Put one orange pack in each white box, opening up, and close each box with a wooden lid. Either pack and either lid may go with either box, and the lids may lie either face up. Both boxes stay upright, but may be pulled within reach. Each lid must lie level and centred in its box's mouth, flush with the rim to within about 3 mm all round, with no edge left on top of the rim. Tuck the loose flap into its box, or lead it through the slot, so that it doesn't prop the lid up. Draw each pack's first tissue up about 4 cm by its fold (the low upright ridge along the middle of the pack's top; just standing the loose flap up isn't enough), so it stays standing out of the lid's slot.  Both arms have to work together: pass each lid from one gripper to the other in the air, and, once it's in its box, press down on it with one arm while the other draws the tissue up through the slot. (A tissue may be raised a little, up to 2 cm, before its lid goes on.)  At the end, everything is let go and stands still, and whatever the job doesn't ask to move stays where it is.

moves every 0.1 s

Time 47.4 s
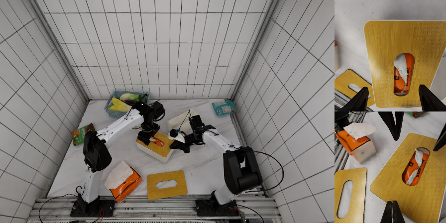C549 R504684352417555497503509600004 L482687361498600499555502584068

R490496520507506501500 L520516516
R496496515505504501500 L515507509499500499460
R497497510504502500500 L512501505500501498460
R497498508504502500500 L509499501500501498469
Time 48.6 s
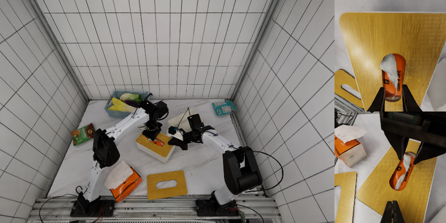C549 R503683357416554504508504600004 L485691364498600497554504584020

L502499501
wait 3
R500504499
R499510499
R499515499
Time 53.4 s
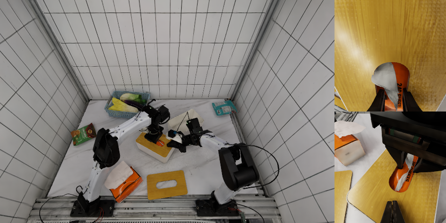C549 R501689357414551505506502600004 L487699364498600497555504583020

R503506497498501496500
R503506497497501496500
R503505497498501496500
R503505497498501496500 L500501500500500500481
R503505497498501496500 L500502500500500500481
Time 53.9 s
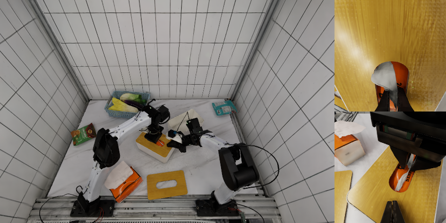C549 R501689357414551505506502600004 L487698364498600497555504583006

R503505497497501496500 L500502499500500500494
R503504497497501496500 L499502499
R503504497498501496500 L499502499
R503504497498501496500 L499502499
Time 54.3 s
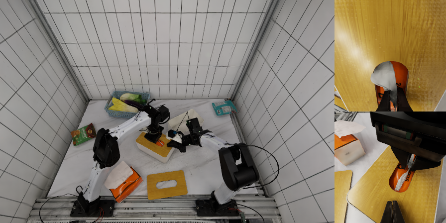C549 R501689357414551504506502600004 L487698364498600497555503583005

R503504497498501497500 L499502499
R503503497498501497500
R503503497498501497500 L499496499
R503503497498501497500 L499491499
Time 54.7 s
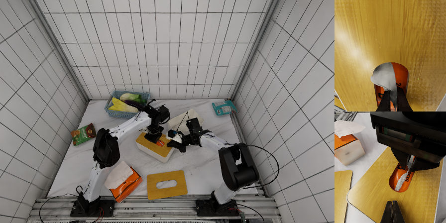C549 R501689357414552504506502600004 L487699364498600497555503583005

R503502497498501497500 L499484499
R503502497498501497500 L499478499
R503502497498501497500 L500474499
R503501497498501497500 L499476499501500500497
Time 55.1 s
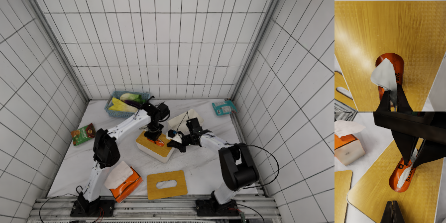C549 R501689357415552504506502600004 L488693364499600498555502583005

R503501497498501497500 L499480498501500500497
R503501497498501497500 L498482498502500499497
R503501497498501497500 L499484498
R503501497498501498500 L499486498
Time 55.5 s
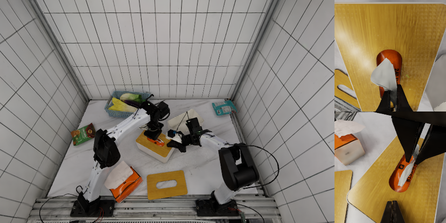C549 R501689357415552504506502600004 L488691364499600498555502583005

R503501498498501498500 L499486498
R503500497 L499486498
R503500497 L499486498
R503500497 L499486498
R503500498 L499487498
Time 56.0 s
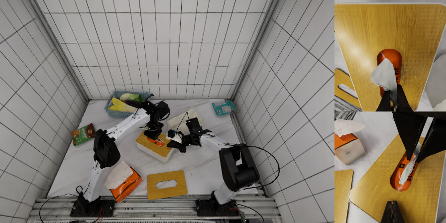C549 R502689356416553504507503600004 L488690364499600499555502583005

R502500499 L499489498
L499491499
L499493499
L500496500
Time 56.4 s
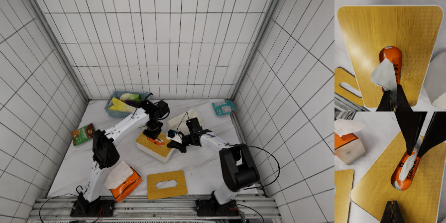C549 R502689356416554504507504600004 L487688364500600500555500583005

hold
hold
hold
hold
hold
hold
hold
R500499500
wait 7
L500501501500500500523
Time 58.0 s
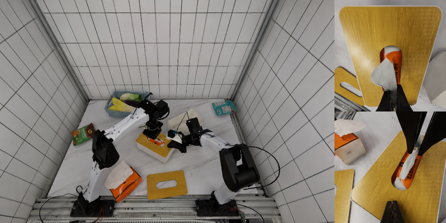C549 R502689356416554504507504600004 L487688364500600500555500583007

L500501501500500500523
L500501501500500500517
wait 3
L500494500501500499500
L500486500503500498500
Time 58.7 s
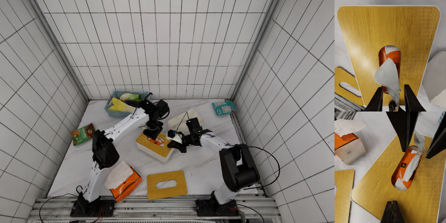C549 R502689356416554504507504600004 L488687364501600500555499583026

R501491501 L500476500505500496500
R502484501 L499467500506500494500
R505470501 L491463499507501495500
R506456503502501501500 L481462498506502497500
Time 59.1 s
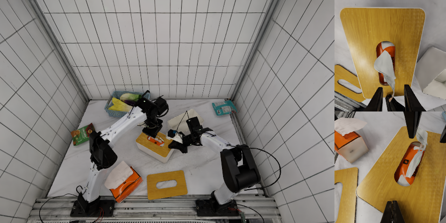C549 R504688355419558502509509599004 L488680365505600506555492583026

R511454512494511498500 L468470496505503501500
R515461517485521494500 L457480496503505504500
R518477520475531490500 L441487496502506508500
R520489521469537488500 L432488497502508509500
